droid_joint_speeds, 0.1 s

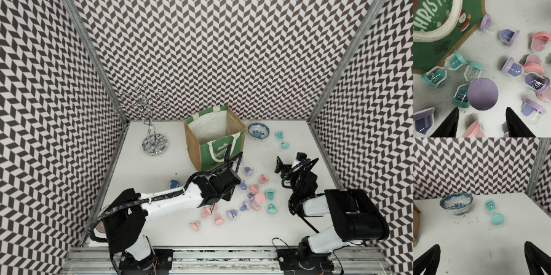R joints 0 89 14 67 3 2, 377 -308 122, 99 -4 -15, -5 -100 -3, 92. L joints -59 91 62 -28 -20 -27, 255 -2 113, 55 -26 -79, -43 -90 0, 56. Camera -112 62 883, 63 1 -77, 0 -100 -1

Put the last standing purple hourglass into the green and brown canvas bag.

[0.00, 0.00, 0.00, 0.00, 0.00, 0.00, 0.00, 0.12, 0.02, -0.07, 0.28, 0.28, 0.44, 0.38]
